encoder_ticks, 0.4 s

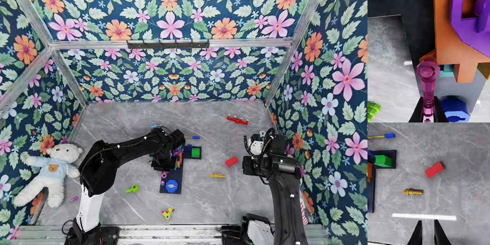R joints -13 54 54 -64 -17 -6, 218 -306 179, 45 18 -88, 0 -98 -20, 16. L joints -46 120 92 -67 2 -37, 259 31 44, -9 4 -100, -16 -99 -3, 13. Camera -119 -67 883, 62 1 -78, 0 -100 -1
1900,2663,2658,1319,1856,1978,16,1526,3417,3097,1290,2071,1624,13

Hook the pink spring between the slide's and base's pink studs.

1900,2663,2658,1319,1856,1978,15,1514,3387,3057,1267,2107,1622,0
